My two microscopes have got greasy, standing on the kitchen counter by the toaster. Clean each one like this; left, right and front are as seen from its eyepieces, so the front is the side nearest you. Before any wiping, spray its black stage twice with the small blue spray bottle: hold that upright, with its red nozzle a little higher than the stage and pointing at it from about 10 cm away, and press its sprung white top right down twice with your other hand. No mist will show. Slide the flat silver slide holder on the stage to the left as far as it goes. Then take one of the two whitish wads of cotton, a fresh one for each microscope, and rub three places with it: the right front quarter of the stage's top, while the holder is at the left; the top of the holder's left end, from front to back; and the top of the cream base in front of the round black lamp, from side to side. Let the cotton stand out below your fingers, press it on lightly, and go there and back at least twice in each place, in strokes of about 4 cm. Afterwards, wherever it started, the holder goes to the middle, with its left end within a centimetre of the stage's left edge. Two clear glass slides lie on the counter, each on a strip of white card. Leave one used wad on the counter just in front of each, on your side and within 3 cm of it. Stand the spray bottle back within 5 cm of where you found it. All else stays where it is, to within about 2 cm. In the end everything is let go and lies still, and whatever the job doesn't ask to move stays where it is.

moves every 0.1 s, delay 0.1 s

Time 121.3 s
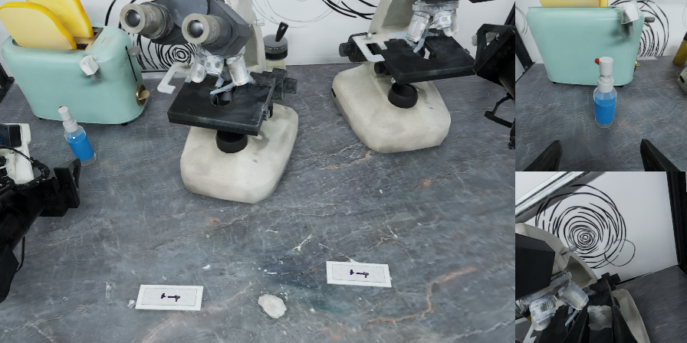C549 R586582390495502600591542504023 L415622363504523597600500496072

R499521503498498502500
R500520502498499502500
R500520500
R500522499498499501500
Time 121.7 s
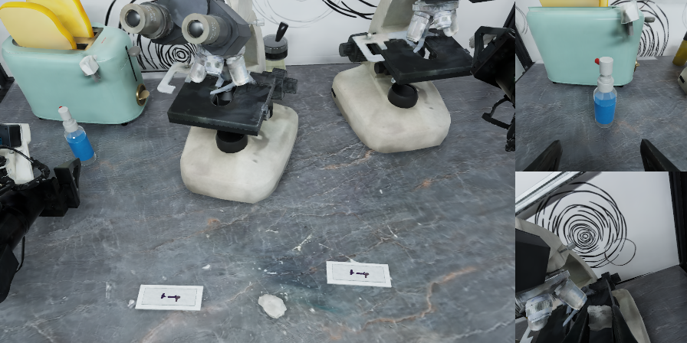C549 R586583391494501600591542505023 L415622363504523597600500496072

R500526499497499501500
R500530499496499502500
R499527499496499502500
R499522498496499502500
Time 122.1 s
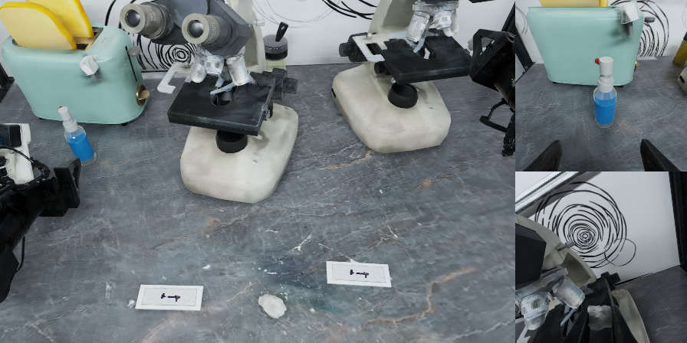C549 R586585391494501600591541505023 L415622363504523597600500496072

R499519498496499502500
R499519498496499502500
R499519498496499502500
R499519498496499502500
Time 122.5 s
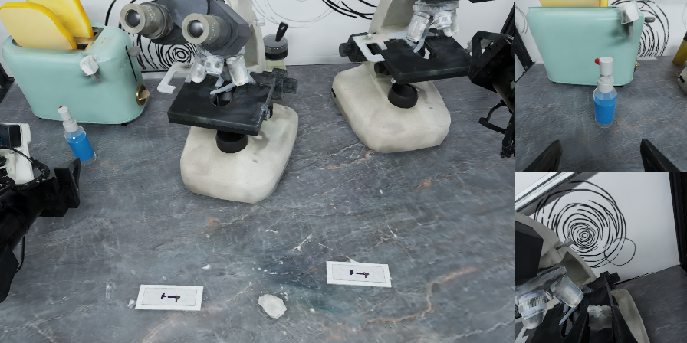C549 R586586391494501600591541505023 L415622363504523597600500496072

R499518498496499502500
R500512499497499501500
R500505499
R500504500
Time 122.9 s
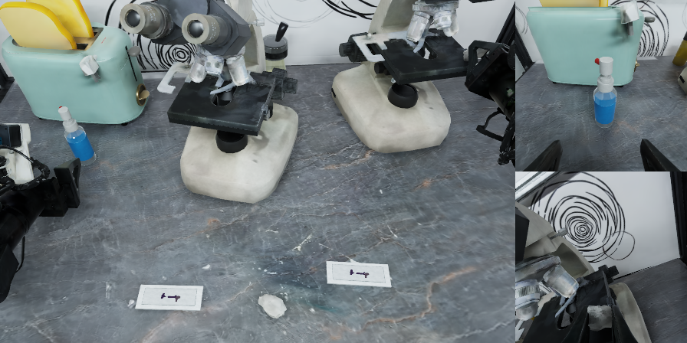C549 R586589391494503600590543504023 L415622363504523597600500496072

R500504500
R500504500
R501503500
R500503500
R500503500
R500503500
R500503500
R501503500
R500503500
R489503498
R478503496
R469503494
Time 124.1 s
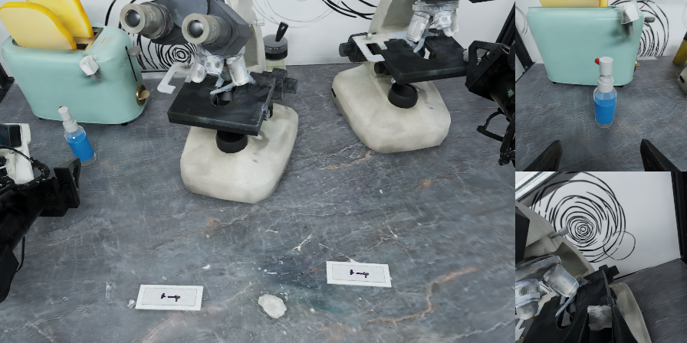C549 R586589391494503600590543505023 L415622363504523597600500496072

R461503492
R473503494
R487503495
R509503499498502500500
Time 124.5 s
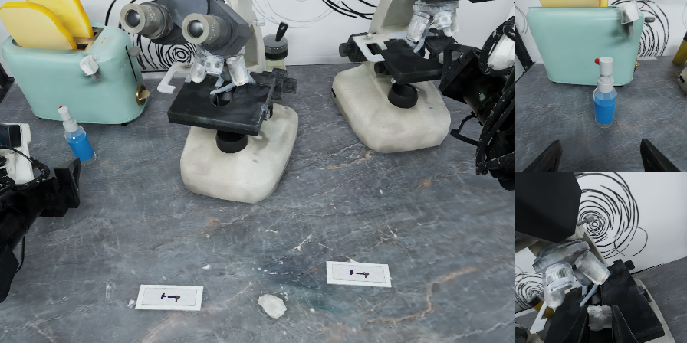C549 R576589389492502600590542507023 L415622363504523597600500496072

R522503500
R530503502
R537503505
R523503505
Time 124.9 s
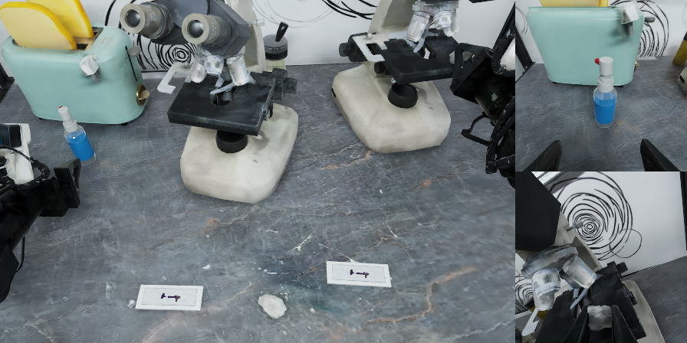C549 R582589389493502600590543505023 L415622363504523597600500496072

R509503505
R488503501
R476503499
R468503497
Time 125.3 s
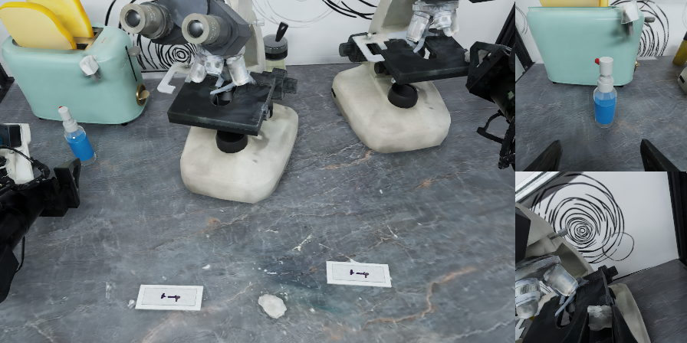C549 R586589390495502600590543504023 L415622363504523597600500496072

R461503494
R473503494
R487503495
R509503498497502500500
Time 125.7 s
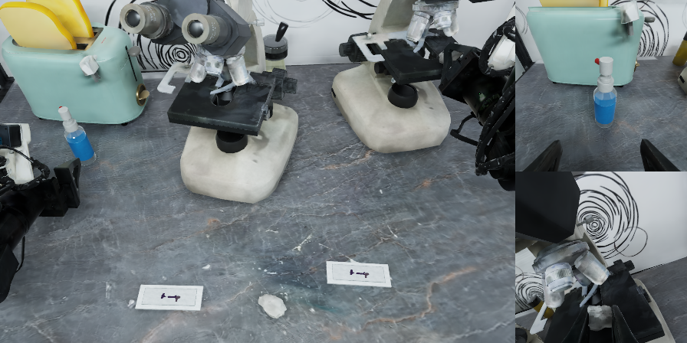C549 R575589389492502600590543507023 L415622363504523597600500496072

R522503500497502500500
R530503502
R537503504
R524503505
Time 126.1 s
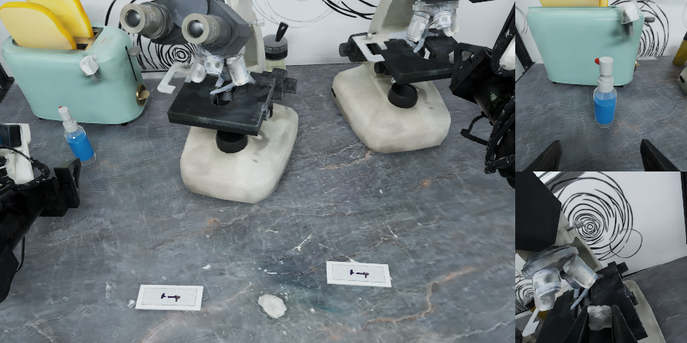C549 R582589389494502600590543505023 L415622363504523597600500496072

R509503505
R488503501
R476503499
R467503497
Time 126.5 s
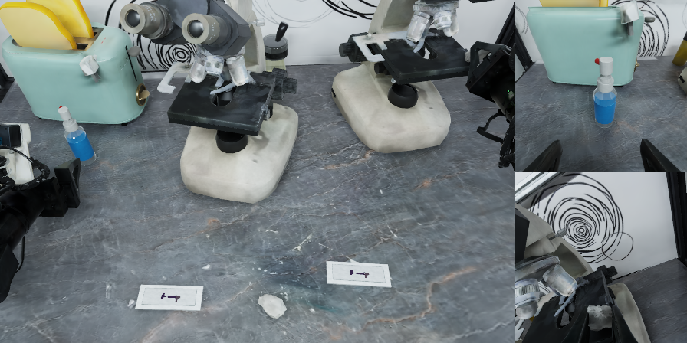C549 R586589390495502600590543503023 L415622363504523597600500496072

R460503494
R473503494
R488503495
R510503499
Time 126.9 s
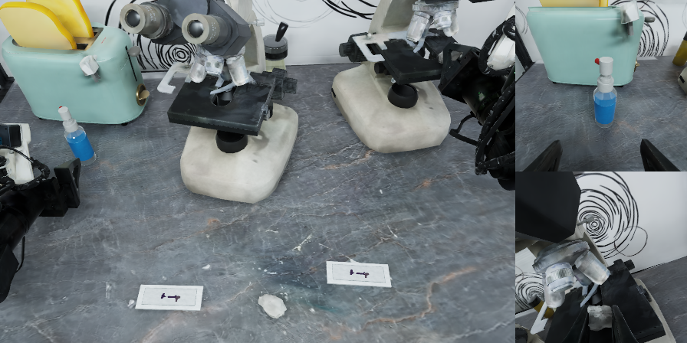C549 R575589389492502600590543506023 L415622363504523597600500496072

R522503500
R528503502
R531503503
R524503505
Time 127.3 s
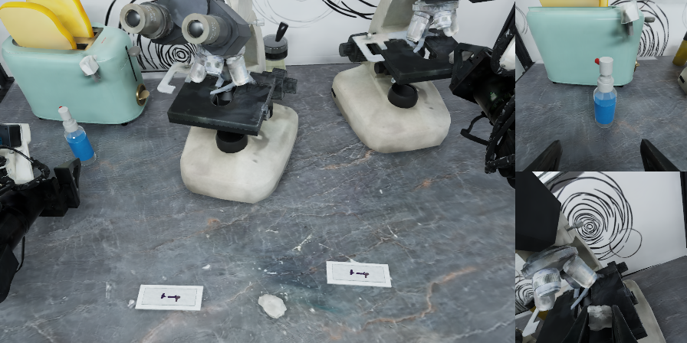C549 R581589389494502600590543505023 L415622363504523597600500496072

R512503505
R505503504
R501491503
R502478503
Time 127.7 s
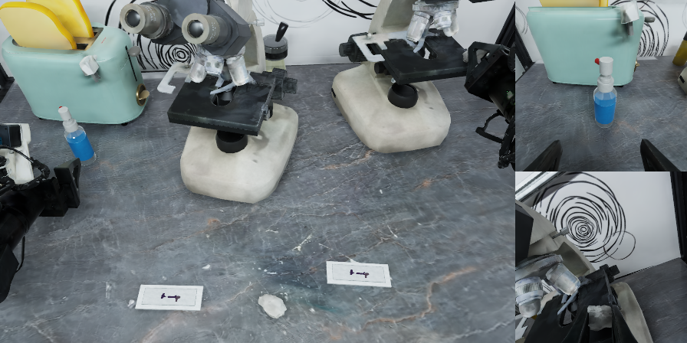C549 R586589390493503600590543505023 L415622363504523597600500496072

R502479502
R501480499
R500480498504500498500
R499480499505500498500
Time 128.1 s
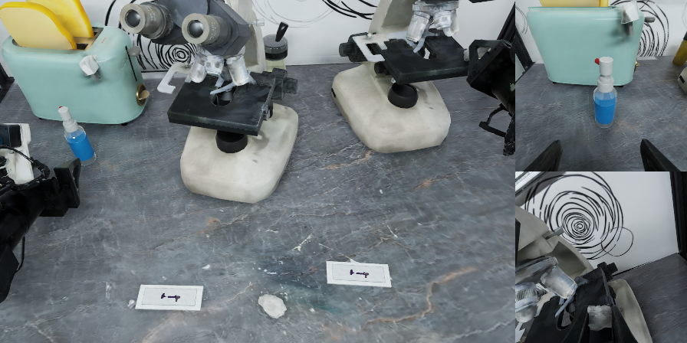C549 R586589391494509599590545502023 L415622363504523597600500496072

R499480499505500498500
R499480500506500498500
R499483500505500499500
R499489501504500499500
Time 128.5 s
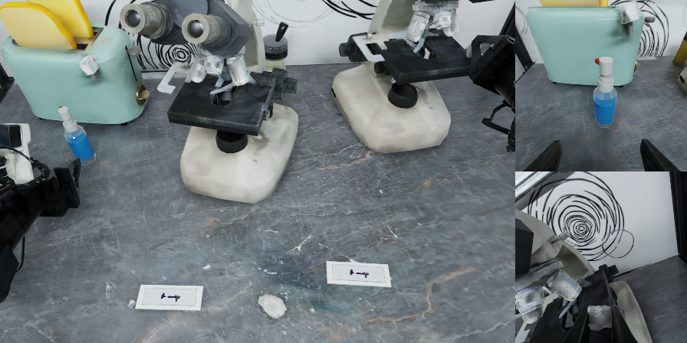C549 R586587390494507600590544503023 L415622363504523597600500496072

R500494501
R500495501
R500496501
R500498501
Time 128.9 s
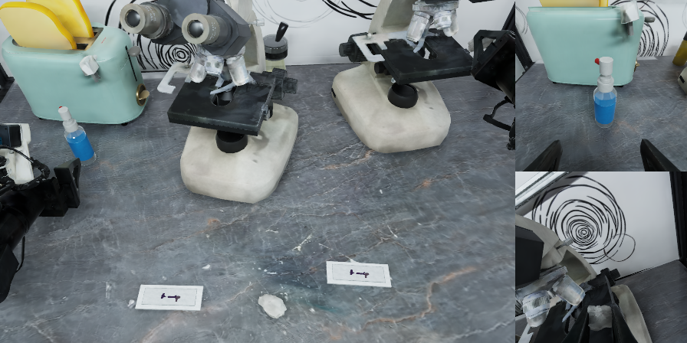C549 R586585391494505600590543504023 L415622363504523597600500496072

hold
hold
R500502500
R500503500
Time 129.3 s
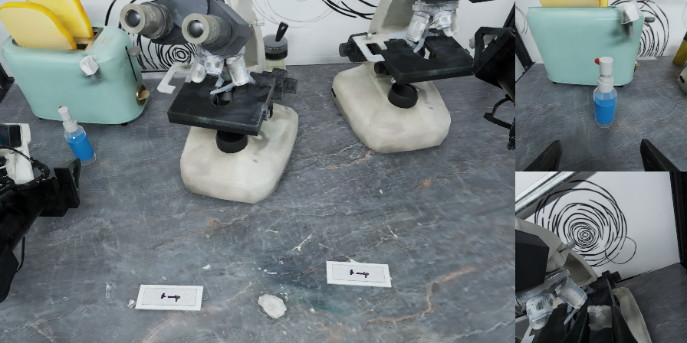C549 R586584391494503600590543504023 L415622363504523597600500496072

R500503500
R500503500
R500503500
R500503500
R502502485499494500500
R505502471499489500500
R506502457499485500500
R500500465500487500500
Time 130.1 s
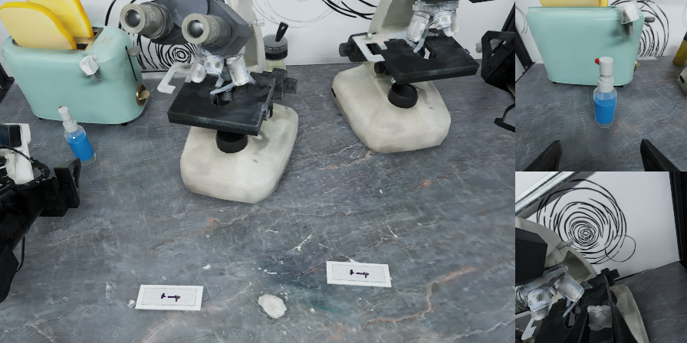C549 R589584387490504599590543507023 L415622363504523597600500496072

R487510469500484496500
R479523469500482492500
R480527471499484492500
R478528478501487488500
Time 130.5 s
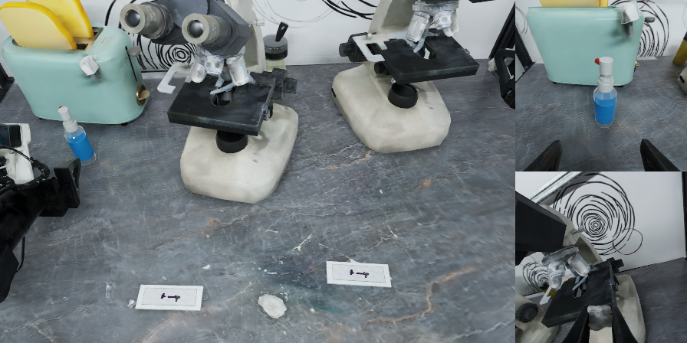C549 R589587377478504597590540518023 L415622363504523597600500496072

R473526486504489485500
R471530490505491483500
R470540493503492483500
R470542494503493482500
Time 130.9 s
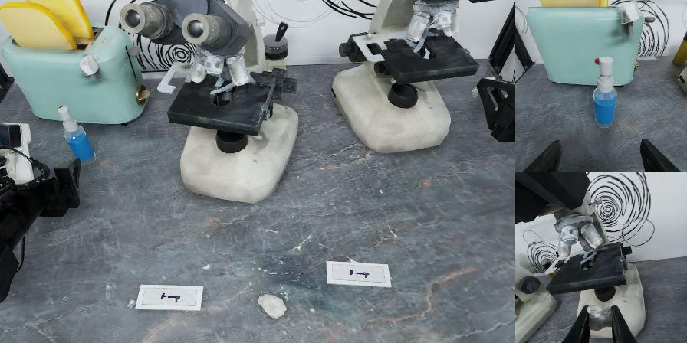C549 R583595373469505595592528528023 L415622363504523597600500496072

R473538494504494482500
R475534502504498483500
R477531511505502484500
R480528514504505487500
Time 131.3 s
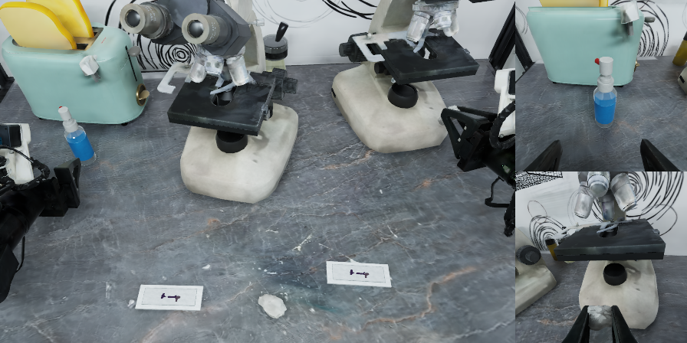C549 R571608373462509592592510537023 L415622363504523597600500496072

R487520520503509491500
R495508525503512494500
R499502527503512496500
R502504518501510498500
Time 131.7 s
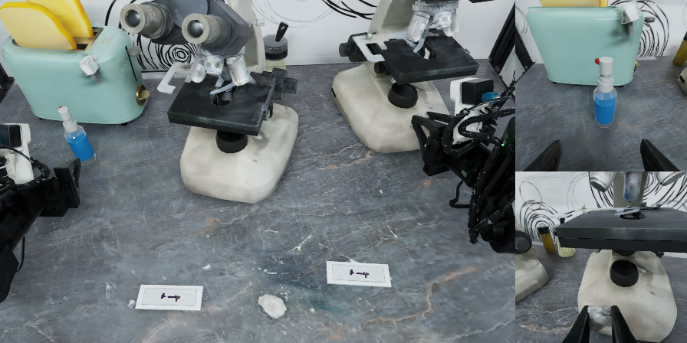C549 R566613378467509594594503533023 L415622363504523597600500496072

R503510513499509499500
R502512511497509500500
R500511512498508500500
R500511511498507500500
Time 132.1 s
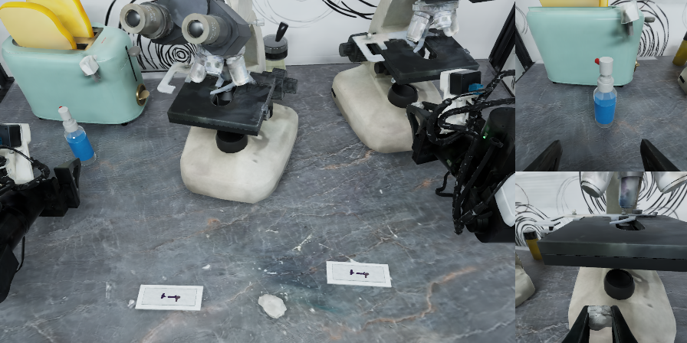C549 R565612383473507596596500527023 L415622363504523597600500496072

R501513509497506501500
R501513508496506501500
R500512507497505501500
R499512507496505501500
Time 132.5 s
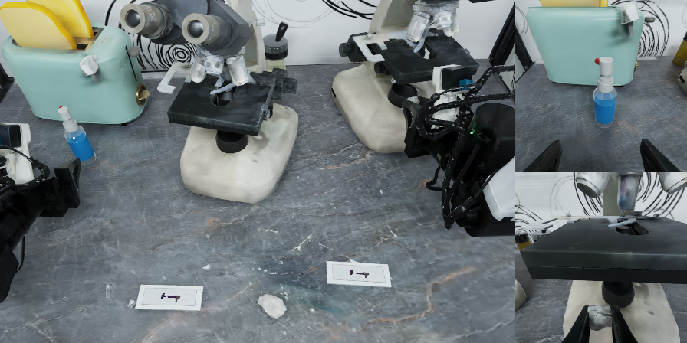C549 R564612387478505597598499522023 L415622363504523597600500496072

R500515504495504501500
R501515502495503501500
R501515500495502501500
R501516499495502501500
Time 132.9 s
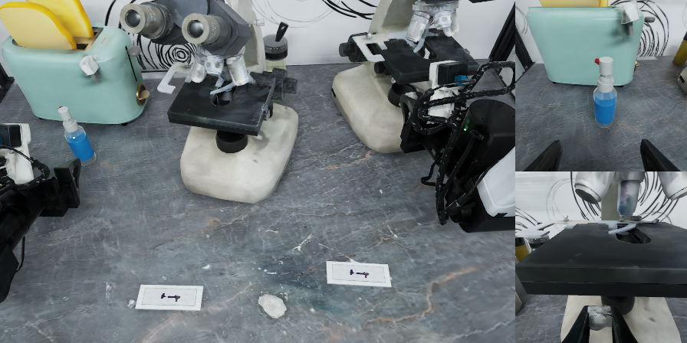C549 R564612388480505598598499520023 L415622363504523597600500496072

R501516499495502501500
R501516499495501501500
R500513499495501501500
R500509499497500501500
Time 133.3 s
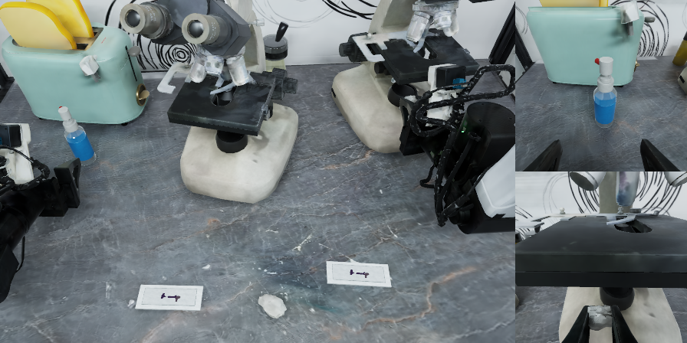C549 R564614388481507598598499519023 L415622363504523597600500496072

R500504499
R500502499
hold
hold
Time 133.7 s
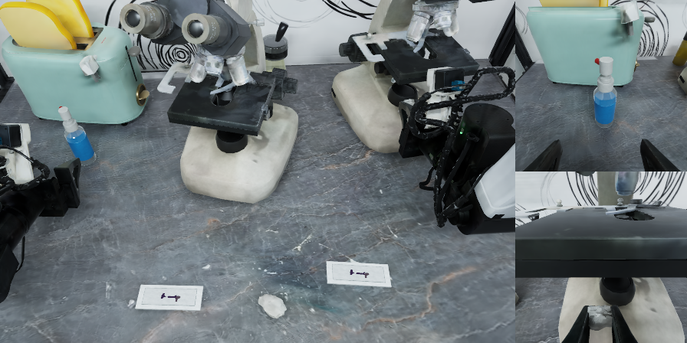C549 R564616388481509598598500519023 L415622363504523597600500496072

hold
R499513499
R499525499
R499522499
R499507500
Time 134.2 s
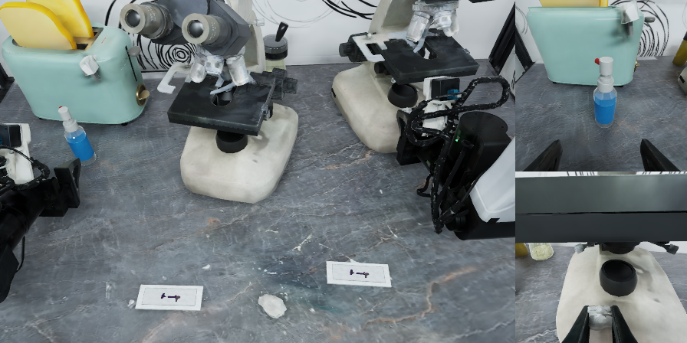C549 R564620388481510598598501519023 L415622363504523597600500496072

R511504502
R523505504
R532505506
R541506507
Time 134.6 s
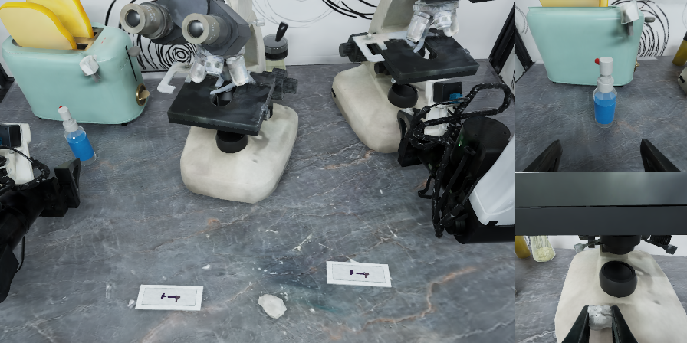C549 R568620389480507598598501520023 L415622363504523597600500496072

R529506505
R514507502497500499500
R490506499497499499500
R476506496497499499500
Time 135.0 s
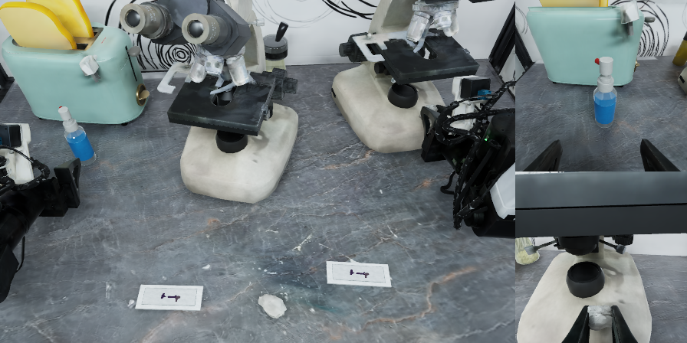C549 R576620390483507598598502517023 L415622363504523597600500496072

R465506494497499499500
R457507492497497499500
R465507493497496499500
R477508494496496500500
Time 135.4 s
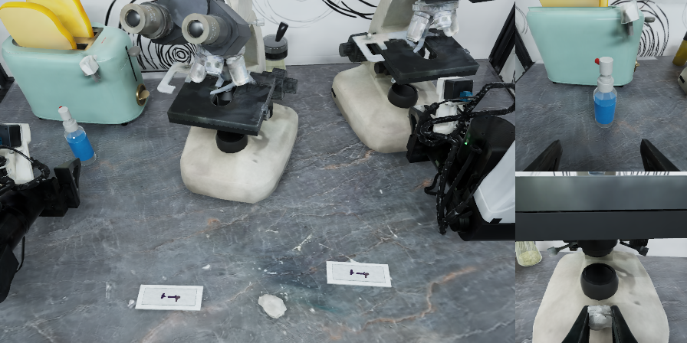C549 R567620389484506599599500516023 L415622363504523597600500496072

R501508497496497500500
R517508500496497500500
R527507501496497500500
R535507503496498500500
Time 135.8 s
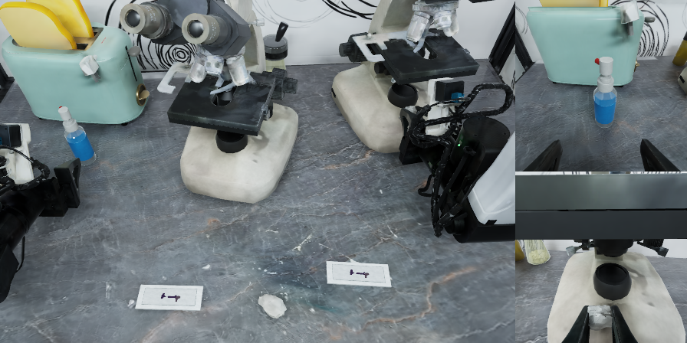C549 R567620389482506598598500518023 L415622363504523597600500496072

R527507503496500500500
R515507502496500499500
R491507499497499499500
R478506497497499499500
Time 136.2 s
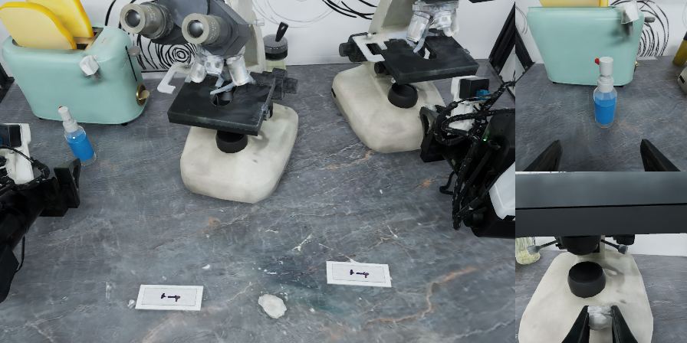C549 R575620390482507598598502518023 L415622363504523597600500496072

R467506495497499499500
R458507493497497499500
R465507492497496499500
R477508493496496500500
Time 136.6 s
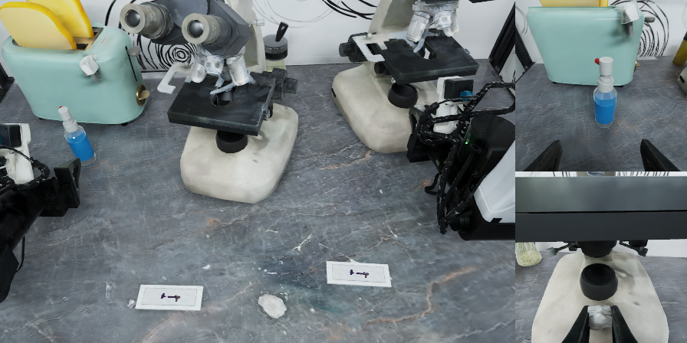C549 R569620390485506599599500515023 L415622363504523597600500496072

R501508497496497500500
R516508500496497500500
R526507501496497500500
R534507503496498500500
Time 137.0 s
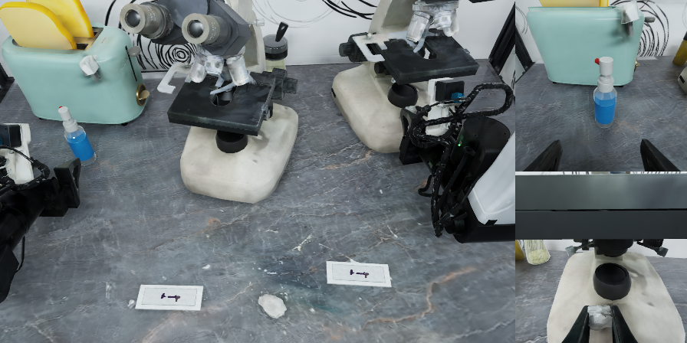C549 R567620389482506598598500518023 L415622363504523597600500496072

R527507503496500500500
R516507502496500499500
R492507499497499499500
R478506497497499499500
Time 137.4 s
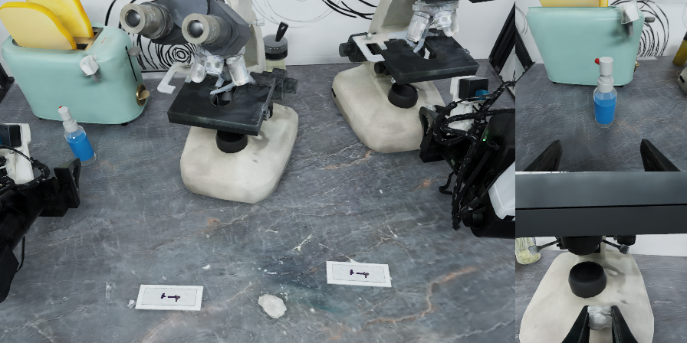C549 R575620390482507598598502518023 L415622363504523597600500496072

R470506495497499499500
R465507494497498499500
R465507493496496499500
R475508493496496500500
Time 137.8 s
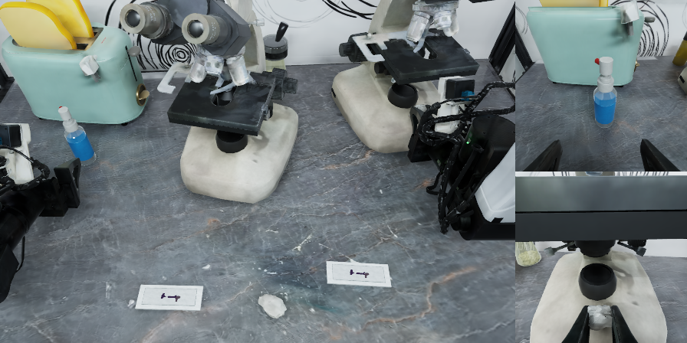C549 R570620390485506599599500515023 L415622363504523597600500496072

R484508494496496500500
R489508495496496500500
R490496495496496500500
R490483495496496500500
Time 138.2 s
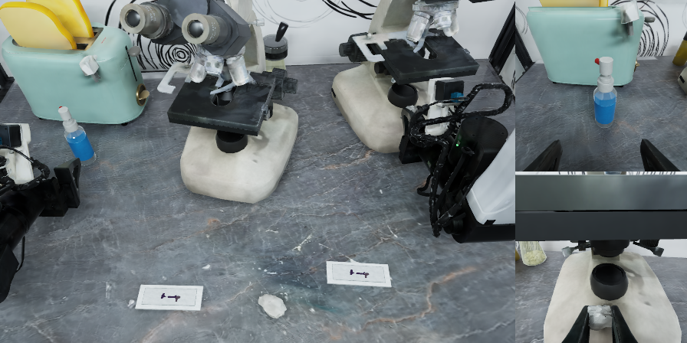C549 R567620390485506599599500515023 L415622363504523597600500496072

R490484495496496500500
R493485497498497500500
R496493498
R496498498
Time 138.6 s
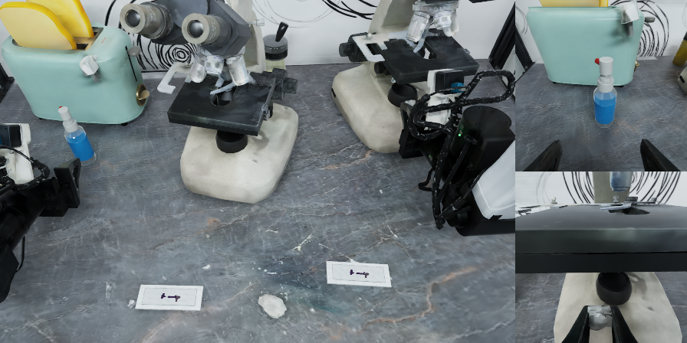C549 R565617389484509598599500516023 L415622363504523597600500496072

R496494498
R496492498
R497490499
R497491499
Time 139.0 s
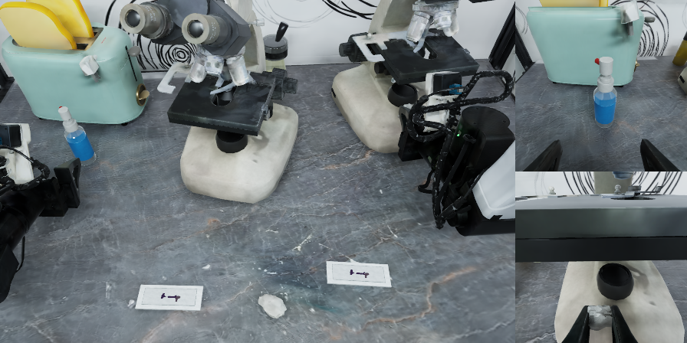C549 R565617388483511598598500517023 L415622363504523597600500496072

R498495499
hold
hold
hold
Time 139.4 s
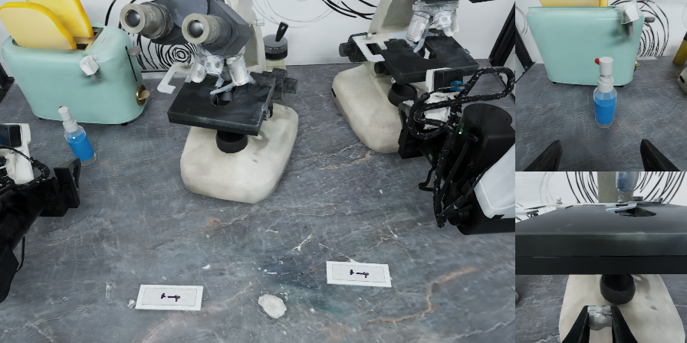C549 R564616388482510598598500518023 L415622363504523597600500496072

hold
R506497487501495500500
R512495473501490500500
R516491462501486500500
R513486473503488500500
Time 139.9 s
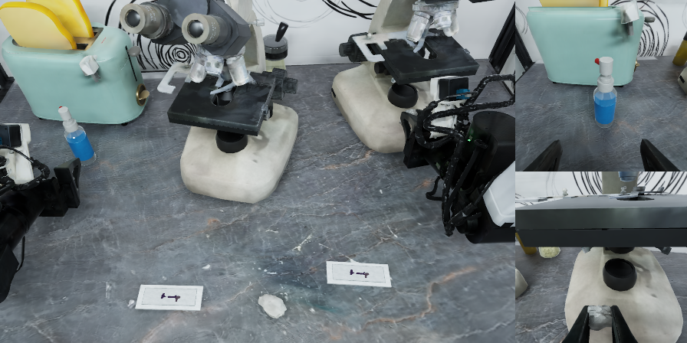C549 R566618383477513596597502523023 L415622363504523597600500496072

R500469474504488495500
R492457472503488490500
R482445474500494485500
R477445483497501481500
